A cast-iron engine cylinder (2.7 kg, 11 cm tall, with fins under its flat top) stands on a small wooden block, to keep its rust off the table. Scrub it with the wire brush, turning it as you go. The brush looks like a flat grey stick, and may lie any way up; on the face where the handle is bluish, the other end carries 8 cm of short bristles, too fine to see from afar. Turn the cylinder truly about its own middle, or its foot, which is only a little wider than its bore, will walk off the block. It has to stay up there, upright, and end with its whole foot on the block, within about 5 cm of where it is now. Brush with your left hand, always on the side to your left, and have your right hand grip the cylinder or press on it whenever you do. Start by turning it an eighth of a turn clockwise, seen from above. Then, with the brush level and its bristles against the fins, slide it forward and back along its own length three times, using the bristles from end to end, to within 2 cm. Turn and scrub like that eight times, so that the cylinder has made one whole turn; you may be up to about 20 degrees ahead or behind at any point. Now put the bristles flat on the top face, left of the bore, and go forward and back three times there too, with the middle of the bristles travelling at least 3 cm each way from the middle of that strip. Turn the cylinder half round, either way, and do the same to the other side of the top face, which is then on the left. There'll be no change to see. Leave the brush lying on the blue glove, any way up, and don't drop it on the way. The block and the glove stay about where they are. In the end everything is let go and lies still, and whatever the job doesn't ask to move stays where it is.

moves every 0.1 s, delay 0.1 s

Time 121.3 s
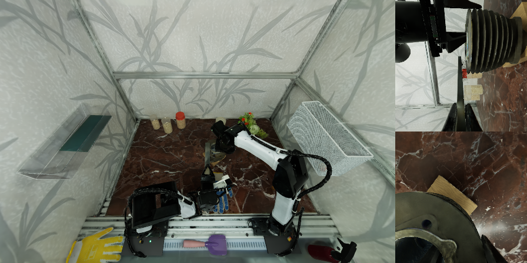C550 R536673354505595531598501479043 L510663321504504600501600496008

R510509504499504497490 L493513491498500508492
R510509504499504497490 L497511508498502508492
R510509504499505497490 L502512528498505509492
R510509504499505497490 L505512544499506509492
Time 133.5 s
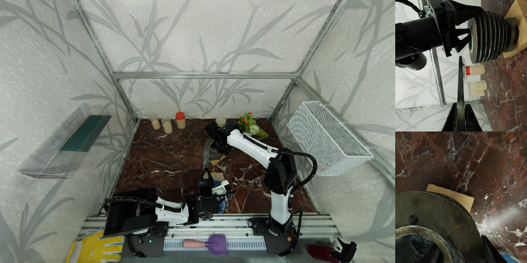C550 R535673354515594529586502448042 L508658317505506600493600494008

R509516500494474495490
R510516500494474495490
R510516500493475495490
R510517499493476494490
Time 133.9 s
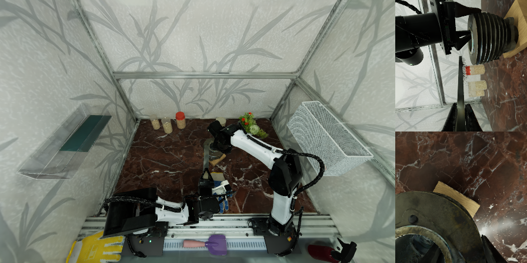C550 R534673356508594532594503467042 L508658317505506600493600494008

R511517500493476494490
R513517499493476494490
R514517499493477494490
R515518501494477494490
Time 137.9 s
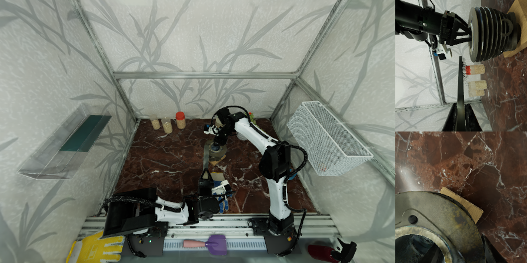C550 R526673367468594509534502594042 L508658318505506600494600494008

R512518505498503496490 L503531501
R512518505498503496490 L504522507
R512518505498503496490 L505514515
R512518505498503495490 L508513532499504504492
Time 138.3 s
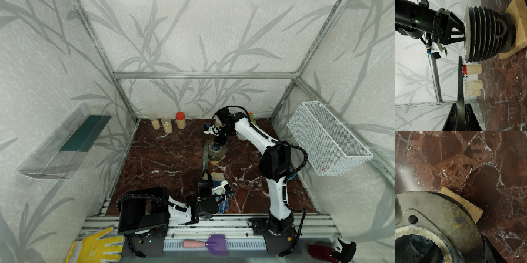C550 R526673367468594509534502594042 L508663319503505600499600495008

R512518505498503495490 L512512546499506506492
R512518505498503496490 L515513554499506506492
R512518505498503496490 L517514555498507507492
R512518505498503495490 L515514543498507506492
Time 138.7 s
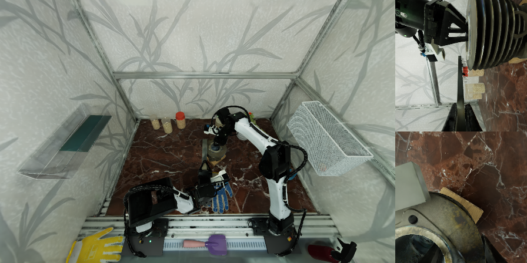C550 R526673367468594509534502594042 L507663335501504600498600496008

R512518505498503495490 L513514533498505506492
R512518505498503496490 L509514510498504505492
R512518505498503496490 L506513494498502505492
R512518505498503495490 L500513472498500504492
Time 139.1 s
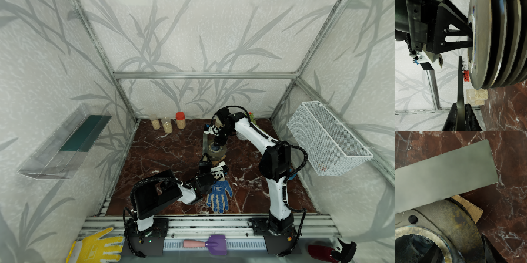C550 R526673367468594509534502594042 L508663342502504600498600496008

R512518505498503495490 L495513456498498504492
R512518505498503496490 L494513445497498505492
R512518505498503495490 L491512444497496505492
R512518505498503495490 L492513457497497506492
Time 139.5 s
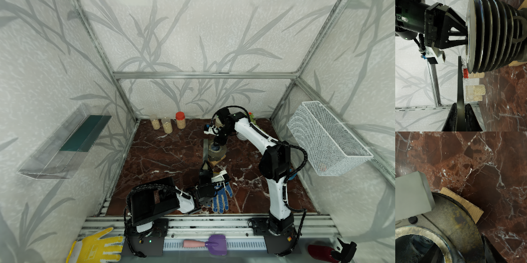C550 R526673367468594509534502594042 L508663329503504600498600496008

R512518505498503496490 L493514468498498506492
R512518505498503495490 L498513491498500506492
R512518505498503495490 L502512507499502506492
R512518505498504495490 L506511528499504506492
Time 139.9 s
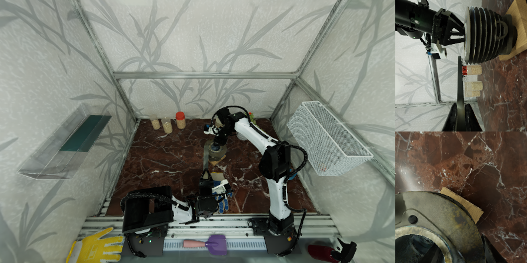C550 R526673367468594509534502594042 L508663320503504600499600496008

R512518505498504495490 L510511544499506506492
R512518505498504496490 L513513554498506506492
R512518505498504496490 L516513556498507506492
R512518505498503495490 L516514544498506506492
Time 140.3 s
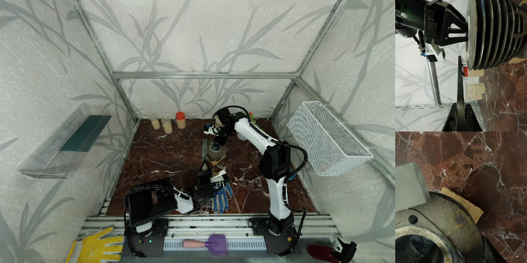C550 R526673367468594509534502594042 L507663335502504600498600496008

R512518505498503495490 L513514533497505506492
R512518505498503496490 L509514510497503505492
R512518505498503496490 L505513494498501505492
R512518505498503495490 L501513473498500504492
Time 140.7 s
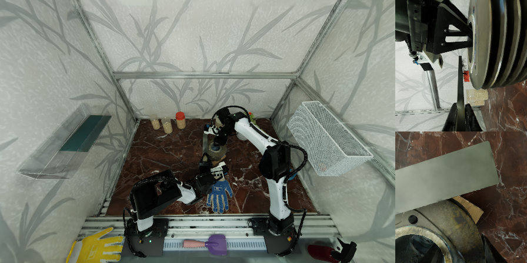C550 R526673367468594509534502594042 L508663342502504600498600496008

R512518505498503495490 L496513456498498504492
R512518505498503496490 L493513445498498505492
R512518505498504496490 L490512444498496505492
R512518505498504495490 L492513456498497505492
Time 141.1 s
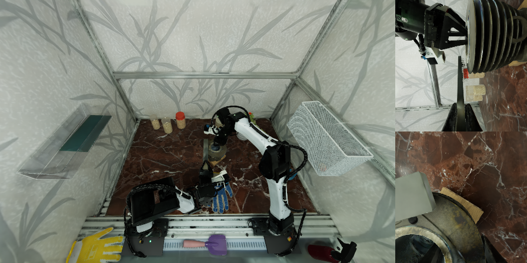C550 R526673367468594509534502594042 L508663326504504600498600496008

R512518505498504495490 L493513468498498506492
R512518505498504495490 L498512491498500506492
R512518505498504496490 L502511507498502506492
R512518505498504496490 L507511528498504506492
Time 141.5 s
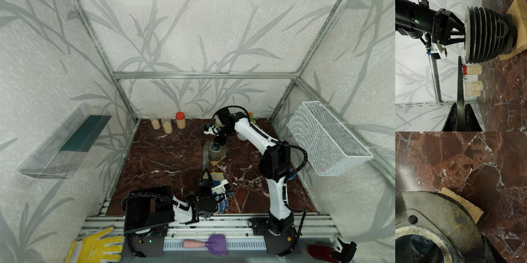C550 R526673367468594509534502594042 L508663319503504600499600496008

R512518505498504495490 L511511545498506506492
R512518505498504495490 L513512555498506507492
R512518505498504496490 L517514555498507507492
R512518505498504496490 L516514543498506506492
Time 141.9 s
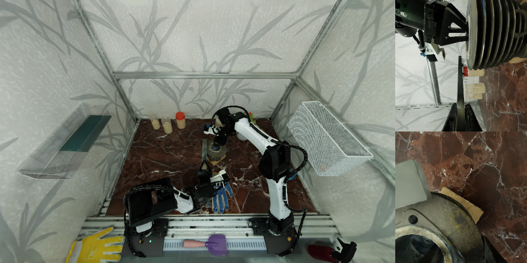C550 R526673367468594509534502594042 L507663335501504600498600496008

R512518505498504496490 L514515533497505506492
R512518505498504495490 L509514510497503505492
R512518505498504495490 L505513494498502505492
R512518505498504496490 L500513472498500504492
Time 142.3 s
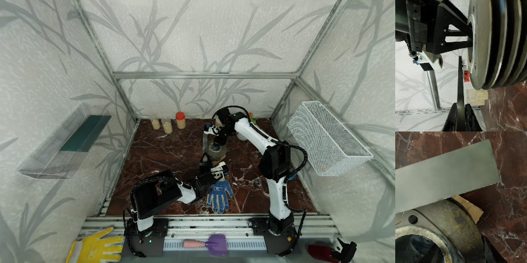C550 R526673367468594509534502594042 L508663342502504600498600496008

R512518505498504496490 L496513456498498504492
R512518505498504495490 L494513445498498505492
R512518505498504495490 L491512444497496505492
R512518505498504496490 L491513457497497505492
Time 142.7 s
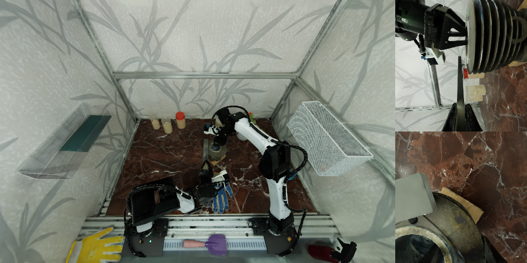C550 R526673367468594509534502594042 L509663327503504600498600496008

R512518505498504496490 L493513468498498506492
R512518505498504496490 L496503483498499506492
R512518505498504495490 L499493493498501506492
R512518505498504496490 L499485499499501506492
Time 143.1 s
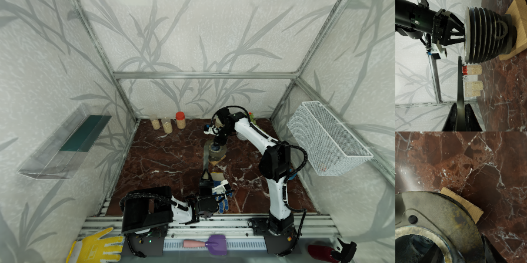C550 R526673367468594509534502594042 L508662319503505600496600495008

R512518505498504496490 L501481503499501503492
R512518505498504496490 L504488503
R512518505498504495490 L506494502
R512518505498504495490 L506499502
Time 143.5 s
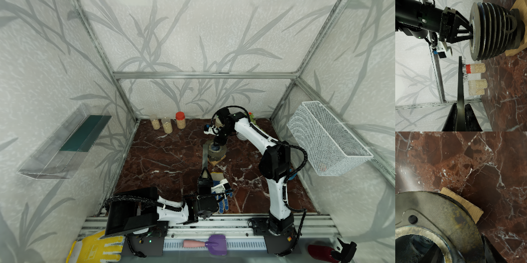C550 R526673367468594509534502594042 L507657318503505600494600495008

R512518505498504496490 L505500502
R512518505498504496490 L505498502
R512518505498504495490 L506498502
R512518505498504495490 L505497502
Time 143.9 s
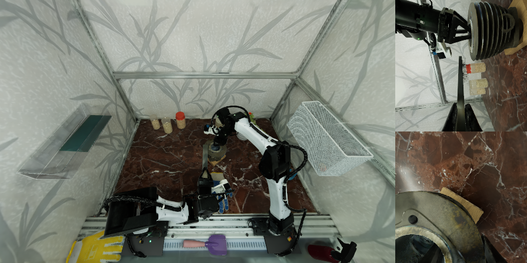C550 R526673367468594509534502594042 L507658319503506600492600494008

R512518505498504496490 L504498502
R512518505498504496490 L502500501
R512518505498504495490
R512518505498504495490
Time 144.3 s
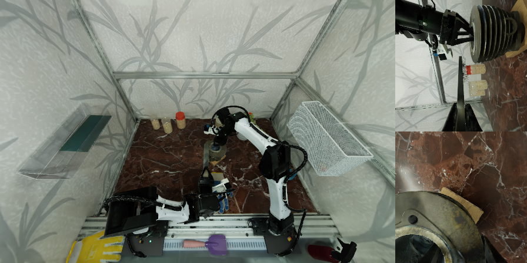C550 R526673367468594509534502594042 L508657319504506600494600494008

R512518505498504496490
R506509503500502498529 L495500495497502495508
R500499501501500501529 L489500490494504489500
R500498501501500502526 L477496481491505479500
R496498495498501504500 L466495475489506471500
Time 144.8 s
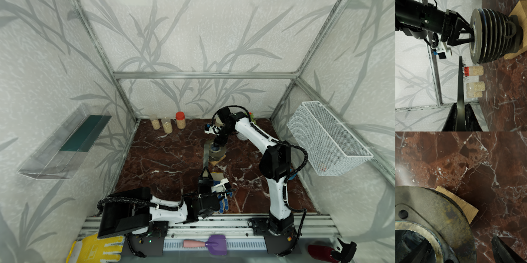C550 R527673369469594512532499595070 L507655318507508599501600492008

R496491494499502506500 L482504463486508465500
R496485494500503508500 L501512456483510460500
R494470495501504515500 L519524457479508460500
R491456497503504522500 L524526463476505459500
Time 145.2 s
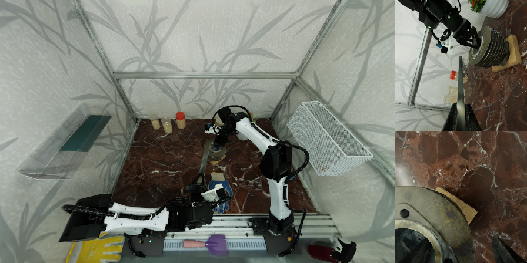C550 R527672369467594513531498595070 L504651307523515596538590477008

R501442491504511523500 L524529475471497457500
R510435482504517523500 L524536482468492458500
R524441469502526517500 L523544490465485460500
R533451462500532513500 L523548495463481461500
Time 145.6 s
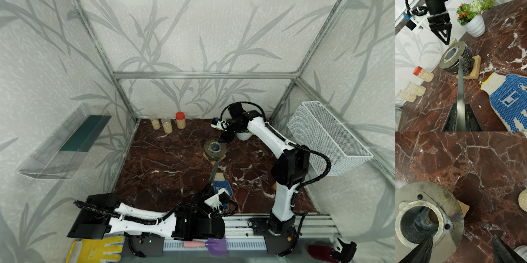C550 R535655367457586526543495590070 L515660298532532589574551455008

R538468457497536510500 L520545499466477465500
R542481456496539508500 L515541502469475469500
R541494457496538508500 L511531502477480478500
R538499459497536508500 L507523502485485486500
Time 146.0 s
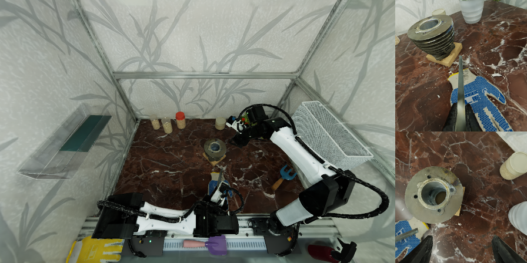C550 R551647353465585540570495572070 L523671298528550582593508463008

R526501469498528508500 L502522501492491493500
R516501477499521508500 L500523501497494497500
R504502488499513508500 L495525498499496500500
R497504494498509507500 L493525495
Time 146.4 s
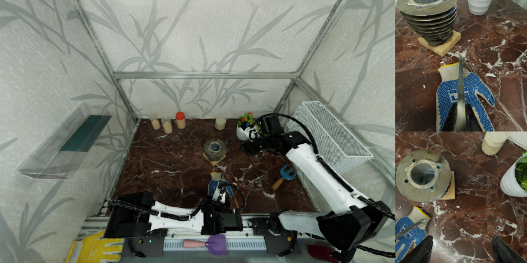C550 R560647344473584547583495556070 L525676298526554580596497471008

R493502498498506507500 L492528492
R492501498498505507500 L493531490502500503500
R491501498498504507500 L493538489502501505500
R491501498498504507500 L492544489500502506500
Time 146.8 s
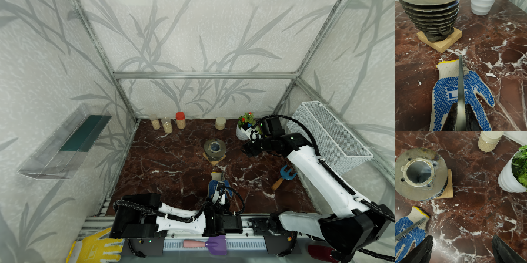C550 R561647344474584548584495554070 L526680297526552581596493473008

R491502497498503507500 L492543492500502507500
R493501497498503506500 L493539495500501507500
R494500497499501505500 L491535496500501507500
R495497498 L489533497500502508500
